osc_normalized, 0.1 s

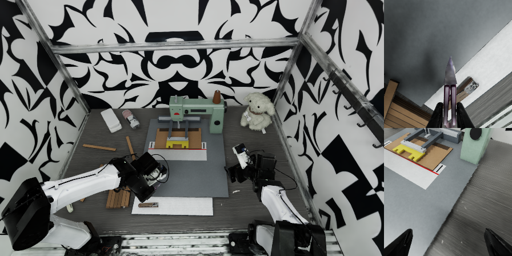R 295 -261 106, 71 39 -59, 48 -88 0, 89. L 185 115 72, 9 -11 -99, -76 -64 0, 15. Camera -132 -77 875, 64 0 -77, -2 -100 -2

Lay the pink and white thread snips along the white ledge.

[0.000, 0.000, 0.000, 0.000, 0.000, 0.000, -1.00, -0.026, -0.063, -0.001, 0.007, -0.005, -0.112, 0.76]
